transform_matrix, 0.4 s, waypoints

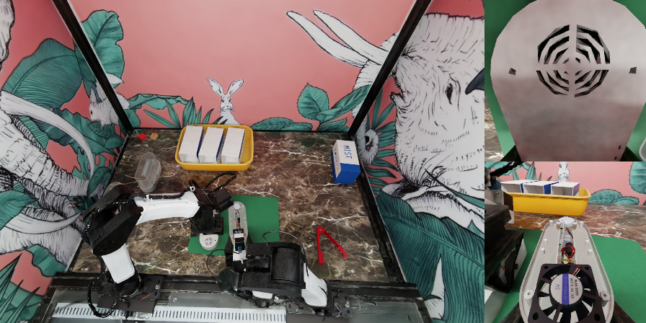R 179 -37 43, 97 17 -16, 17 -98 1, 61. L 197 77 21, 0 0 -100, 15 -99 0, 70. Camera -106 -73 878, 60 5 -80, 8 -100 0
right matrix: 0.160 0.174 0.972 0.179 0.039 -0.985 0.170 -0.037 0.986 0.010 -0.164 0.043; gripper: 0.061
left matrix: 0.989 0.150 -0.005 0.197 0.150 -0.989 0.002 0.077 -0.005 -0.003 -1.000 0.021; gripper: 0.070

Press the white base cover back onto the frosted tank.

right matrix: 0.158 0.173 0.972 0.179 0.054 -0.985 0.166 -0.036 0.986 0.026 -0.165 0.041; gripper: 0.020
left matrix: 0.988 0.150 -0.035 0.189 0.151 -0.988 0.042 0.088 -0.028 -0.047 -0.999 0.028; gripper: 0.029
